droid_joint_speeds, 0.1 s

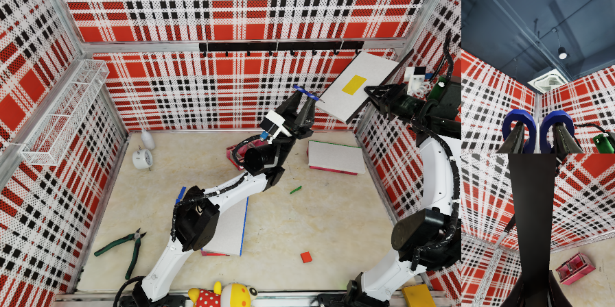R joints -21 100 110 -26 -54 45, 481 -348 445, 83 53 -15, 18 -52 -84, 16. L joints -50 132 118 80 0 0, 355 -117 533, 27 -32 91, -77 -64 1, 29. Camera -112 57 890, 63 0 -77, -1 -100 -1

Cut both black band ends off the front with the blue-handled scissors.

[-0.38, 0.04, 0.63, -0.48, -0.36, -0.29, 1.00, 0.00, -0.01, 0.00, 0.03, 0.01, 0.01, 0.54]
